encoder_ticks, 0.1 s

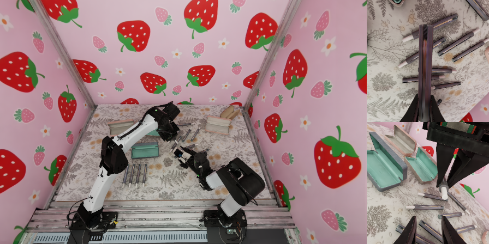R joints 33 91 16 62 -4 -33, 315 -92 103, 79 57 -23, 60 -62 51, 34. L joints -42 136 136 -72 6 -74, 384 -53 127, 16 -27 -95, 51 -80 32, 15. Camera -148 -78 893, 65 -3 -76, -2 -100 3
2426,3084,2228,2752,2004,1674,34,1575,3595,3592,1231,2114,1201,15

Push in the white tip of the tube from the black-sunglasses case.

2436,3115,2252,2787,2044,1699,34,1568,3636,3626,1198,2069,1157,0
